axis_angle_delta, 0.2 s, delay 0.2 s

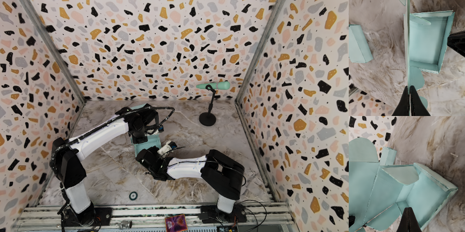R 285 19 109, 85 15 -50, -37 -49 -79, 0. L 321 87 170, 33 9 -94, -92 -21 -35, 1. Camera -142 -67 858, 66 -3 -75, -2 -100 1

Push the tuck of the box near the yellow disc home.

right position: 0.0 -0.3 0.0; rotation: -0.58 -0.56 -0.60 1.8
left position: -0.1 0.0 0.0; rotation: 0.30 0.93 -0.20 0.3; gripper: 0.0
